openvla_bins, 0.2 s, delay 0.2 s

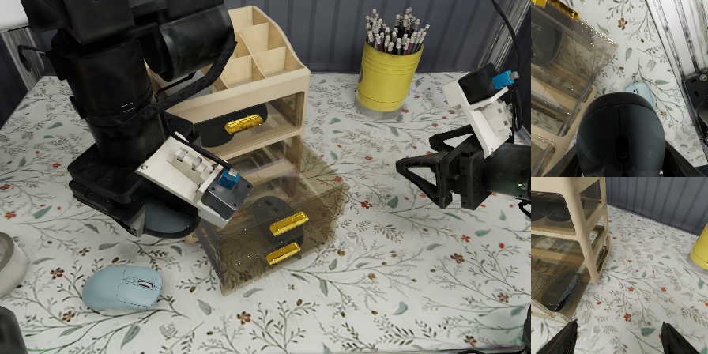R 208 -29 495, -60 -21 77, 76 -45 47, 72. L -120 28 405, -1 66 75, -47 67 -58, 62. Camera 497, 1 -71 -70

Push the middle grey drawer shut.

117 134 121 131 131 132 210 127 128 128 128 127 127 148
